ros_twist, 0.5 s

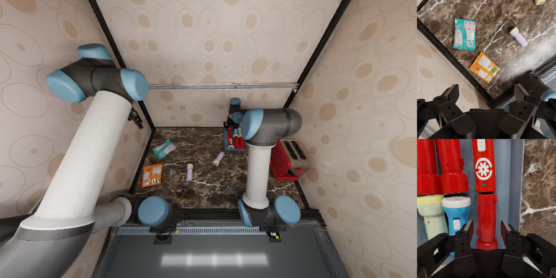R 657 -144 70, -1 0 -100, 9 100 0, 42. L 319 396 468, 0 0 -100, -65 -76 0, 85. Camera -127 56 884, 64 -1 -77, -1 -100 0

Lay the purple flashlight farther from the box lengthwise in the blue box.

right_twist: {linear: {x: 0.000, y: 0.000, z: 0.003}, angular: {x: 0.00, y: 0.00, z: 0.00}}
right_gripper: {position: 0.056}
left_twist: {linear: {x: 0.000, y: 0.000, z: 0.000}, angular: {x: 0.00, y: 0.00, z: 0.00}}
left_gripper: {position: 0.085}
